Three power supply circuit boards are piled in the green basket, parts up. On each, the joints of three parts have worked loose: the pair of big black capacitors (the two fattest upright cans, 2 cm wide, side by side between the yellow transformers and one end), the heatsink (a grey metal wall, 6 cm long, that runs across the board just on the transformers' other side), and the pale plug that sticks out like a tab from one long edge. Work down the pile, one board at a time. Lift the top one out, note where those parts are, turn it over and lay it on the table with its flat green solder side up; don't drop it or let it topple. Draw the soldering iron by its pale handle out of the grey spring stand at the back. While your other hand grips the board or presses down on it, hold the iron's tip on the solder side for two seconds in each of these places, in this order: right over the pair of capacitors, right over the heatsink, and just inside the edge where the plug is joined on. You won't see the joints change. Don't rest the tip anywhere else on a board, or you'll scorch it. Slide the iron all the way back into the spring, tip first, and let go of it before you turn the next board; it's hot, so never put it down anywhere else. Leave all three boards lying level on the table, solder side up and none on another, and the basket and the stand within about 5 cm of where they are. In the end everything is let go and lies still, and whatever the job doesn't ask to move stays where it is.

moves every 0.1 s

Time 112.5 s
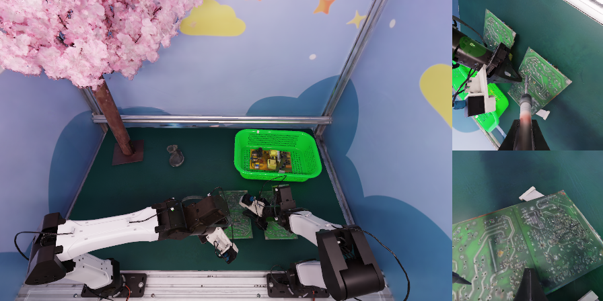C551 R521706341427562529536498593000 L504676319548582531430557457013

R503508493495500498500 L508510505497500503490
R503508493495501498500 L506510504497500503490
R503508493495500498500 L507510504497500503490
R503508493495500498500 L506508504497500502490
R503508493495500498500 L505508503497500503490
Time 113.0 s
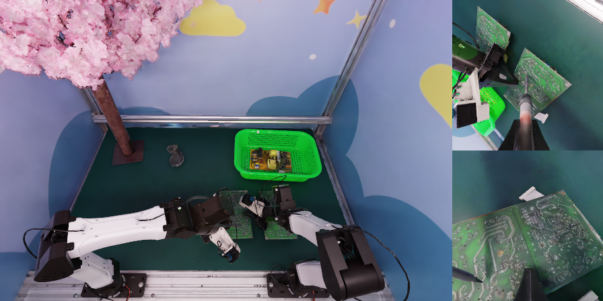C551 R521706341427562529536498593000 L505679320546584530429554456013

R502508493495500498500 L503508502497500503490
R503508493495500498500 L503507502497500503490
R503508493495500498500 L502506501497500502490
R503508493495501498500 L502504501497500502490
R502508493495500498500 L502504501497500502490
R503508493495500498500 L502504501497500502490
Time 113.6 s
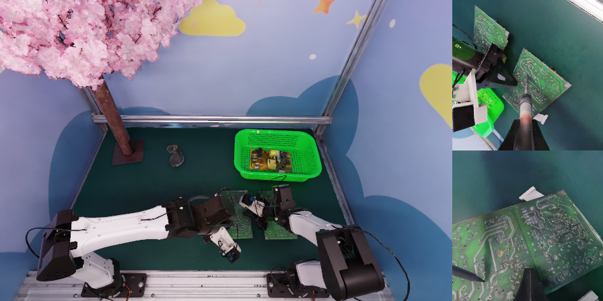C551 R521706341427562529536498593000 L505680320545585529428553455013

R503508493495501498500 L502504501497500502490
R503508493495500498500 L501504501
R503508493495500498500 L499504500
R503508493495501498500 L498505499
R503508493495500498500 L498504499
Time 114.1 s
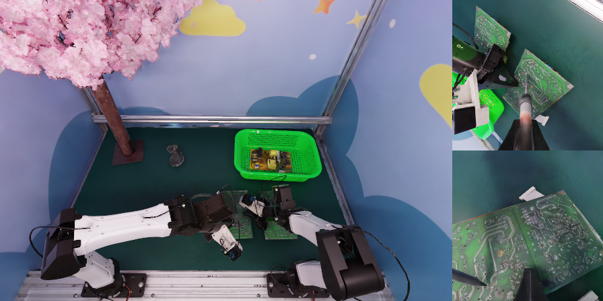C551 R521706341427562529536498593000 L506680321545585528428553455013

R503508493495500498500 L498504498
R503508493495501498500 L498504498
R502508493495500498500 L498504498
R503508493495500498500 L498504498
R503508493495501498500 L498504498
R503508493495501498500 L498504499
R503508493496500498500 L498504499
R503508493495500498500 L498504499
R503508493495500498500 L498504499
R503508493495500498500 L498503499
R503508493495501498500 L499503499
R503508493495500498500 L499503499
R503508493495500498500 L499503499
R503508493495500498500 L499503499
R502508493495500498500 L499503499
R502508493495500498500 L499503499
R503508493495500498500 L499503499
R503508493495501498500 L499502499
R503508493495501498500 L499502499
R503508493495500498500 L499502499
R503508493495501498500 L499502499
R503508493495501498500 L497489498502500497490
R503508493495500498500 L495475497504500493490
R503508493495501498500 L491464497506500490490
R503508493495501498500 L488452498508499487490
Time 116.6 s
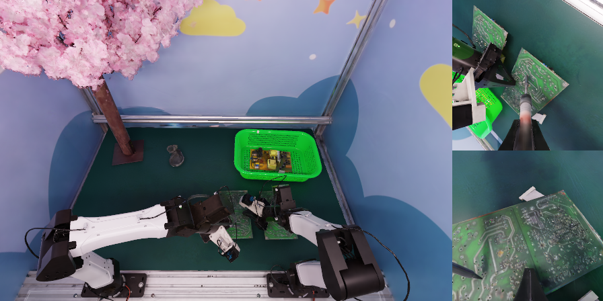C551 R521706341427562529536498593000 L503680319544585527428552454013

R503508493495500498500 L489451513508499487490
R503508493495501498500 L495451528509499486490
R503508493495501498500 L497461541508500488490
R503508493495500498500 L498467546508500490490
R503508493495501498500 L503468541508502490490
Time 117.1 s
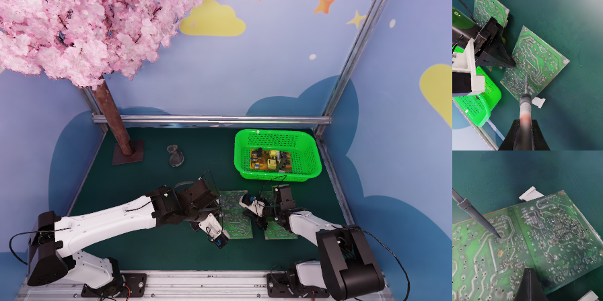C551 R521706341427562529536498593000 L496676329545585529430553452013

R503508493495501498500 L509468528508503490490
R503508493495500498500 L512470523508503491490
R503508493495501498500 L513471522508503491490
R503508493495501498500 L513472525508502491490
R503508493495500498500 L511473525508501491490
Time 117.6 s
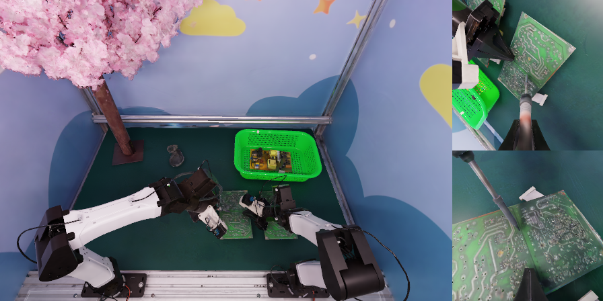C551 R521706341427562529536498593000 L495679335544586526428550452013

R503508493495501498500 L512471523509501491490
R503508493495501498500 L513468520509501490490
R503508493495500498500 L514469518509501491490
R503508493495500498500 L514472517509500491490
R503508493495501498500 L513475518509500492490
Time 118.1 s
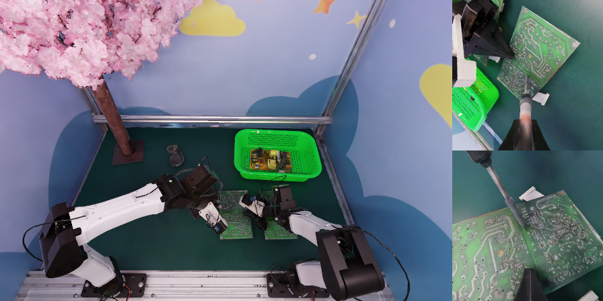C551 R521706341427562529536498593000 L496680337544587525428550453013

R503508493495500498500 L512476517508500493490
R503508493495500498500 L512476516508500493490
R503508493495500498500 L510476515508500493490
R503508493495500498500 L509476513508499493490
R503508493495500498500 L508476513508499493490
R503508493495500498500 L508476513508499493490
R502508493495500498500 L508476513508499493490
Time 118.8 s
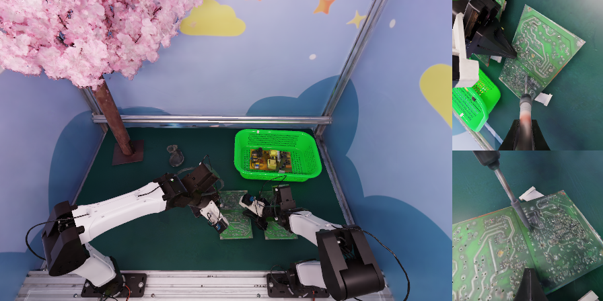C551 R521706341427562529536498593000 L497680338544586525428551453013

R502508493495500498500 L508476512508499493490
R503508493495500498500 L508478511507499494490
R503508493495501498500 L506481508506500495490
R503508493495500498500 L503486505504500497490
R503508493495500498500 L500492502
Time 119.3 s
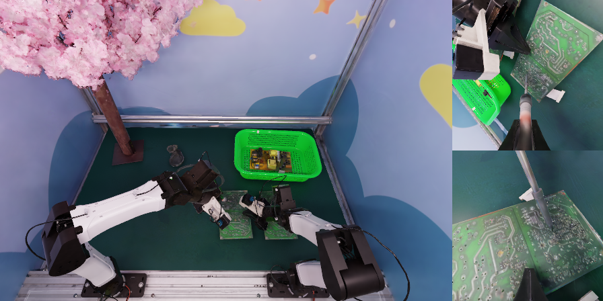C551 R521706341427562529536498593000 L499676341548583530430556456013

R503508493495501498500 L499494500
R503508493495500498500 L499496499
R503508493495500498500 L499498499
R503508493495500498500
R502508493495500498500
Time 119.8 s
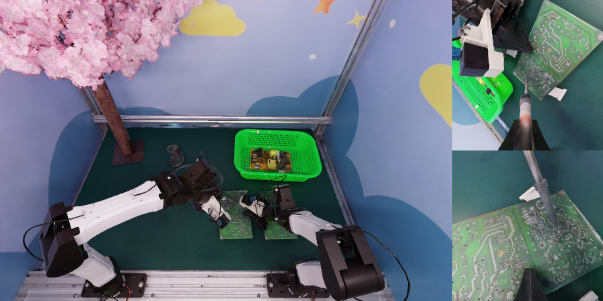C551 R521706341427562529536498593000 L499674341549582531431558457013

R502508493495500498500
R503508493495500498500 L501507500499500501490
R503508493495501498500 L502511501498500502490
R503508493495501498500 L503513501498500503490
R503508493495500498500 L503516502497500504490
R503508493495500498500 L504519502497500504490
R503508493495501498500 L504521502496500505490
R503508493495500498500 L503520501497500505490
R503508493495500498500 L502520500497500505490
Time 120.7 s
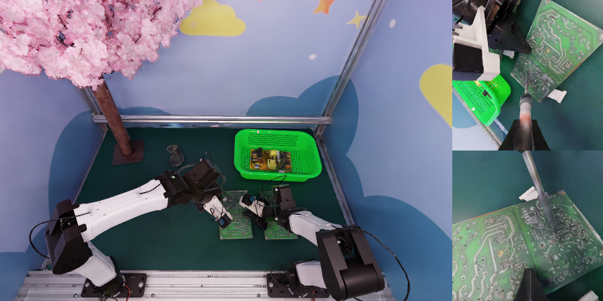C551 R521706341427562529536498593000 L500677342547583530430556456013

R503508493495500498500 L500520499496500505490
R503508493495500498500 L500518498496500505490
R503508493495500498500 L500517498497500504490
R503508493495500498500 L500514498497500504490
R502508493495500498500 L500514498497500503490
R502508493495500498500 L500514498497500503490
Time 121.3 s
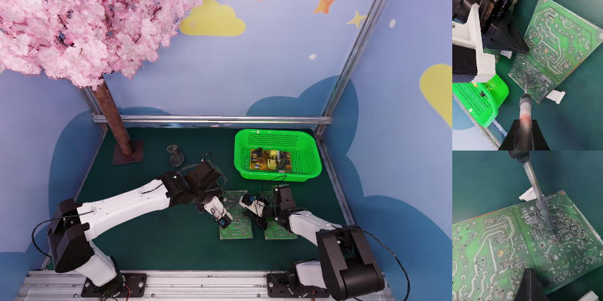C551 R521706341427562529536498593000 L500678342546584529429554455013

R502508493495500498500 L500514498497500503490
R503508493495501498500 L500512498497500503490
R503508493495501498500 L500509497498500502490
R503508493495501498500 L499505497
R503508493495501498500 L499504498
R503508493495501498500 L498504498
R503508493495501498500 L498504498
R503508493495501498500 L498504498
R503508493495501498500 L498504499
R503508493495501498500 L498504499
R503508493495501498500 L498504498
R503508493495501498500 L499504498
R503508493495501498500 L499504498
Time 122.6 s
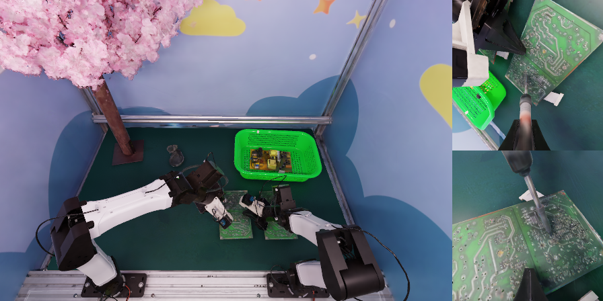C551 R521706341427562529536498593000 L500680343545585528428553454013

R503508493495501498500 L498504499
R503508493495501498500 L498504499
R503508493495501498500 L498504499
R503508493495501498500 L498504498
R503508493495501498500 L498503498
R503508493495501498500 L498503498
R503508493495501498500 L498503498
R503508493495501498500 L498503499
R503508493495501498500 L498502499
R503508493495501498500 L498502499
R503508493495501498500 L499502499
R503508493495501498500 L499502499
R503508493495501498500 L499502499
R503508493495501498500 L499502499
R503508493495501498500 L499502499
R503508493495501498500 L499502499
R503508493495501498500 L499502499
R503508493495501498500 L499502499
R503508493495501498500 L497488498502500498490
R503508493495501498500 L495474497504500494490
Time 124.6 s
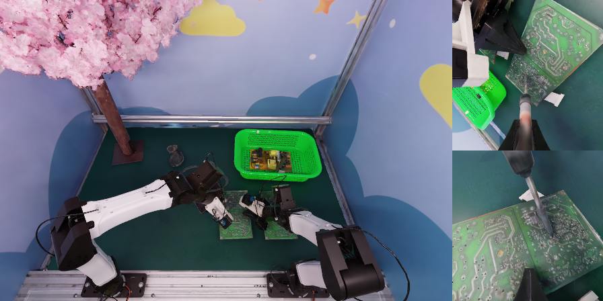C551 R521706341427562529536498593000 L500680343545585528429553454013

R503508493495501498500 L491463495506500491490
R503508493495501498500 L488451494507500488490
R503508493495501498500 L486450499508501487490
R503508493495501498500 L487449508510501485490
R503508493495501498500 L484459514510501487490
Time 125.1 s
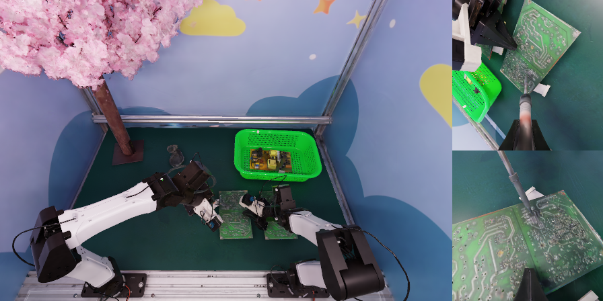C551 R521706341427562529536498593000 L491676339545585527430553453013

R503508493495501498500 L485467515509501489490
R503508493495500498500 L489471514509502490490
R503508493495501498500 L495473513509503490490
R503508493495501498500 L500472513510503491490
R503508493496500498500 L504472513510503491490
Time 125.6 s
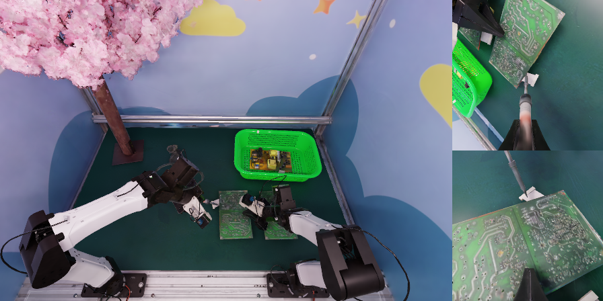C551 R521706341427562529536498593000 L483679341543586526429550451013

R503508493495500498500 L505471513510503491490
R503508493495501498500 L507471513510502491490
R503508493495501498500 L508473513509502491490
R503508493495500498500 L510475512509502492490
R503508493495501498500 L510478513508502492490
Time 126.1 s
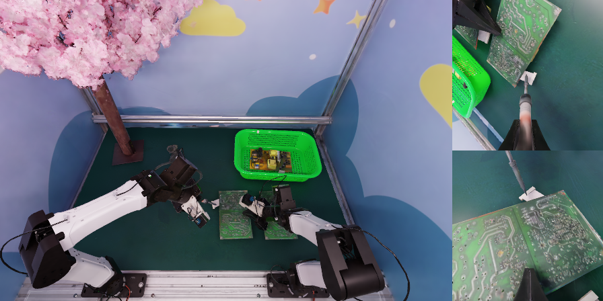C551 R521706341427562529536498593000 L481679342543587525428550452013

R503508493495501498500 L511479513508502492490
R503508493495500498500 L511478513508501492490
R503508493495501498500 L511476513509501492490
R503508493495501498500 L511475513509501491490
R503508493495500498500 L511474513509501491490
R503508493495501498500 L511474513509501491490
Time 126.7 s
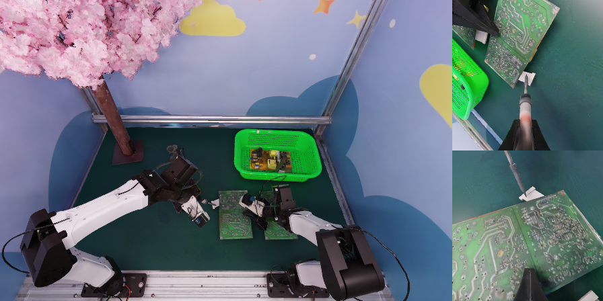C551 R521706341427562529536498593000 L481680342543587525428549452013

R503508493495500498500 L511475512509501492490
R503508493495500498500 L510476510508501492490
R503508493495501498500 L508478508507501493490
R503508493495501498500 L506482506505500495490
R503508493495500498500 L504489503503500497490
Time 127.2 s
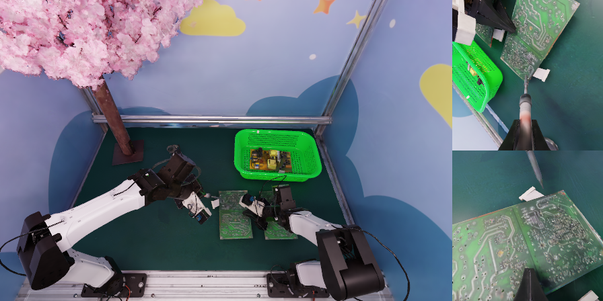C551 R521706341427562529536498593000 L484674345549582530431558456013

R503508493495500498500 L502497501
R503508493495500498500 L500502499
R503508493495500498500 L499503499
R503508493495500498500 L499503499
R503508493495500498500 L499503499
R502508493495500498500 L499503499
R502508493495500498500 L499503499
R503508493495500498500 L499503499
R503508493495501498500 L499502499
R503508493495501498500 L499502499
R503508493495500498500 L501508500499500502490
R503508493495500498500 L502513500498500503490
R503508493495500498500 L502515501498500504490
R503508493495500498500 L502517502497499505490
R503508493495500498500 L502517503497499505490
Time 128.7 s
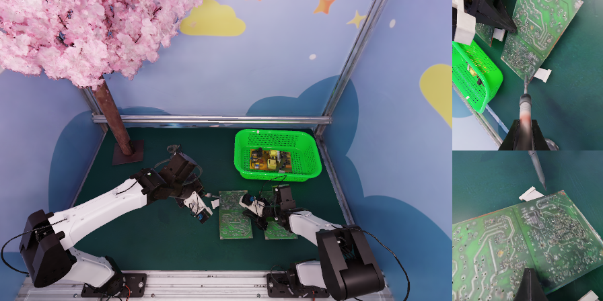C551 R521706341427562529536498593000 L485676346548583529430556456013

R503508493495500498500 L502516503498499505490
R502508493495500498500 L502512503499499504490
R502508493495500498500 L501511502499499504490
R503508493495500498500 L501511501498499504490
R503508493495501498500 L500510501498499503490
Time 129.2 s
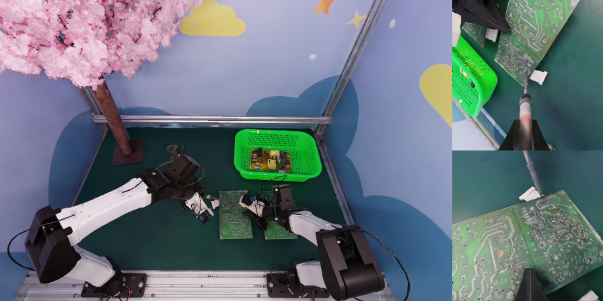C551 R521706341427562529536498593000 L485679346546585528429553454013

R503508493495500498500 L500508501499499503490
R503508493495500498500 L500506501
R503508493495500498500 L500506501
R503508493495500498500 L500506501
R502508493495500498500 L500506501
R503508493495500498500 L500505501
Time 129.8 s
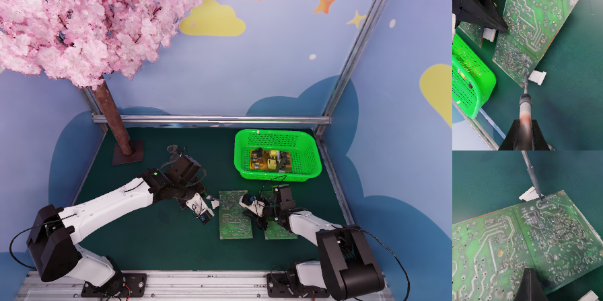C551 R521706341427562529536498593000 L485680346545585528428553454013

R503508493495500498500 L500504501
R503508493495500498500 L499504500
R502508493495500498500 L499504500
R502508493495500498500 L498504499
R503508493495500498500 L498504499
R503508493495501498500 L498503498
R503508493495500498500 L497503498
R503508493495500498500 L498503498
R503508493495500498500 L498503498
R503508493495500498500 L497503498
R502508493495500498500 L498503499
R502508493495500498500 L498502499
R503508493495500498500 L498502499
R503508493495501498500 L498502499
R503508493495501498500 L498502499
R503508493495500498500 L499502499
R503508493495501498500 L499502499
R503508493495500498500 L499502499
R503508493495500498500 L499502499
R503508493495501498500 L499502499
R503508493495500498500 L499502499
R503508493495500498500 L499502499
R503508493495501498500 L499502499
R502508493495500498500 L499502499
R503508493495500498500 L499502499
R503508493495501498500 L499502499
R503508493495500498500 L497495498500500499490
R503508493495500498500 L496489498501500497490
R503508493496501498500 L493476495504500494490
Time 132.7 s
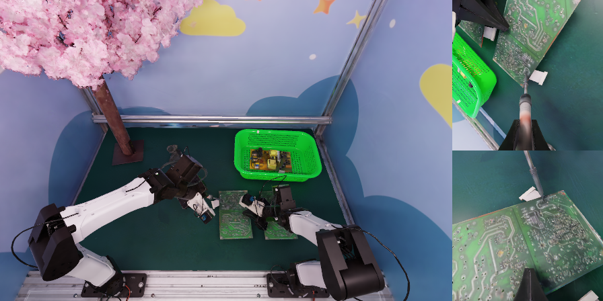C551 R521706341427562529536498593000 L485680346544585528428553454013

R503508493495500498500 L491463492506501490490
R504499493495500498500 L487456496508498488490
R504490493495501498500 L488451505510496485490
R505475492495501498500 L487456516511491485490
R505461495497501498500 L485464522511488487490
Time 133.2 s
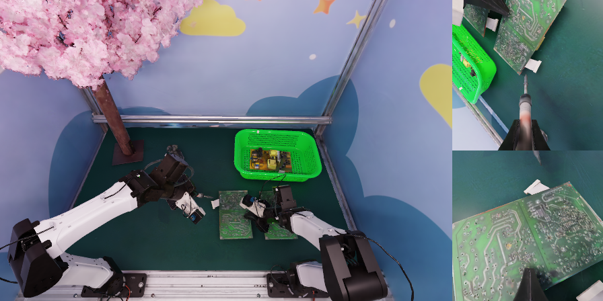C551 R522706338430567525537504593000 L476674345544583533433555450013

R503457502 L489470522510489489490
R505454516502505500500 L486469528511486489490
R509457523501509500500 L482467533513483489490
R513459533500515499500 L477465537514480488490
R515460540500519498500 L476463539515479488490
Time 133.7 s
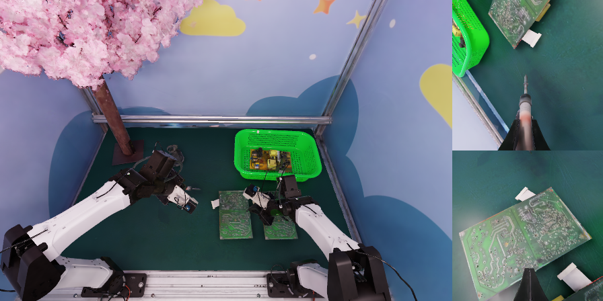C551 R526695342436572528547508588000 L465675352536583542445556438013

R517464543499522497500 L476463539516479489490
R518468545498523497500 L475463540517479489490
R520470546498524497500 L474463540517479490490
R520470547498525497500 L474462541517478490490
R520471548499525497500 L474461541518478490490
